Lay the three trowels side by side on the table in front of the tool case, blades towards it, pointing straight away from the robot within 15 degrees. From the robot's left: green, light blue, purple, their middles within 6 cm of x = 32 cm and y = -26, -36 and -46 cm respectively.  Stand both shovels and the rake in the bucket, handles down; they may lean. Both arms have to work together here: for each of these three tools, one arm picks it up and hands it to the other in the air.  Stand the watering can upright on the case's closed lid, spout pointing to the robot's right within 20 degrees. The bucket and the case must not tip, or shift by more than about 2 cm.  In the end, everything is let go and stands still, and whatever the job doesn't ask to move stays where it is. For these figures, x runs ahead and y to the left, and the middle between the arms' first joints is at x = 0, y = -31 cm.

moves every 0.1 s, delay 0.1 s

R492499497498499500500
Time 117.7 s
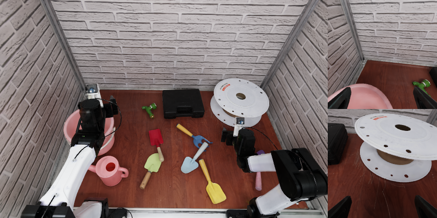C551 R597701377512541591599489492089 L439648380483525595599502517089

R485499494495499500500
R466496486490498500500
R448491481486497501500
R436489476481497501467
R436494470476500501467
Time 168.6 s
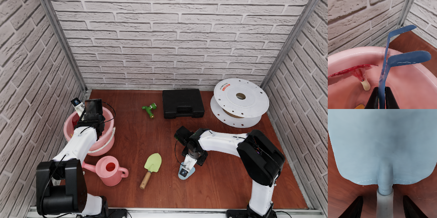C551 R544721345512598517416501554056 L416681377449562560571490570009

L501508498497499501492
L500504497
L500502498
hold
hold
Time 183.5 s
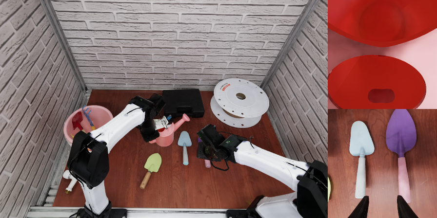C551 R549697343484586548596524489039 L490688358505599509533507406015

R468443527552523527500 L512488533507543495490
R470439526553524529500 L511489524505534495490
R474436524551523529500 L511490514504522495490
R477436521549523529500 L510490509503513494490
R485443518539520526500 L508491506502507494490
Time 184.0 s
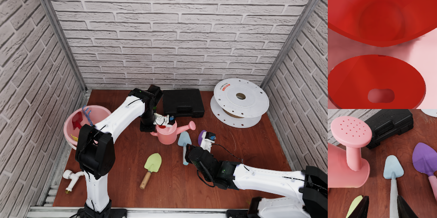C551 R537689347480549585588547494039 L491687366508599510496511401015

R492449513531516522500 L508491506502503494490
R500455510522512518500 L508491507502501494490
R502465506515508513500 L508491507501500494490
R503475503509505509500 L507492506501500494490
R503483501506503506500 L505495504501500496490
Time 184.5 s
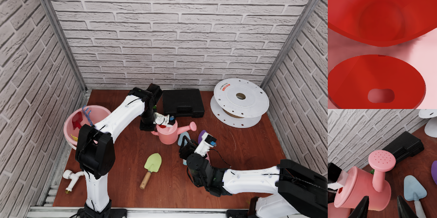C551 R533678350487519597578563498039 L492686367512599511492512401015

R502488500504502504500 L503499501
R502489500503502503500
R501491500503501502500
R501493500
R500495500
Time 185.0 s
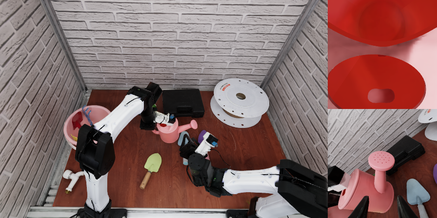C551 R534676351488515598576566499039 L493685367514598511492512401015

R500497499
hold
hold
hold
hold
